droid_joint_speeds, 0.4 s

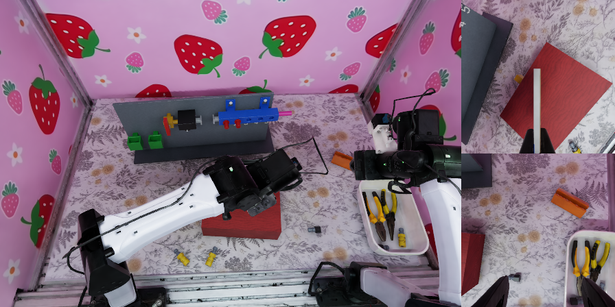R joints -6 65 78 -74 -3 -6, 256 -326 265, 50 0 -86, -1 -100 0, 70. L joints -67 100 103 -68 -21 4, 219 -41 240, 47 -19 -86, -82 -45 -35, 4. Camera -90 42 874, 55 -4 -84, -5 -100 1

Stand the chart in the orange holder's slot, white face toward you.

[0.11, 0.54, 0.32, -0.23, -0.55, 0.55, 0.25, 0.00, 0.00, 0.00, -0.01, 0.01, 0.00, 1.00]
